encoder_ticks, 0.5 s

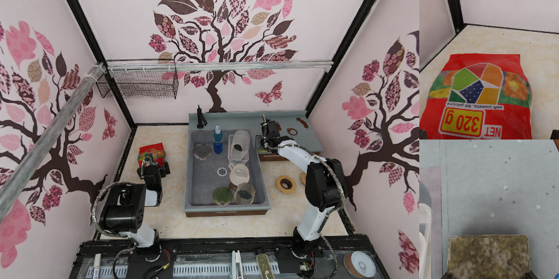R joints 13 106 78 -22 13 14, 484 -231 129, 66 -7 -75, -10 -99 1, 53. L joints 0 92 20 52 -15 -4, 384 354 86, 90 29 -32, 29 -96 -4, 95. Camera -126 62 885, 64 -1 -77, -2 -100 -1
2195,3251,2934,1795,2191,2206,53,2053,3093,2279,2638,1874,2004,95

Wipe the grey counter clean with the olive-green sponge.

2088,3669,3610,1576,2130,2136,36,2053,3093,2279,2638,1874,2004,95
